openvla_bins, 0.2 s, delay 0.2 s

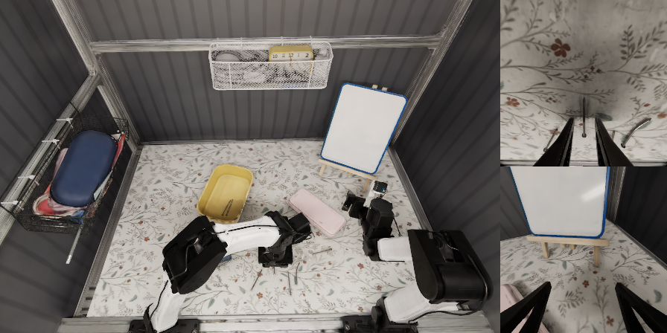R 396 106 926, 18 -50 85, 97 25 -6, 90. L 79 315 866, 3 64 77, 100 1 -4, 27. Camera 890, -2 -62 -78

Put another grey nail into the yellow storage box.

128 128 128 128 128 128 255 128 128 128 128 128 128 81
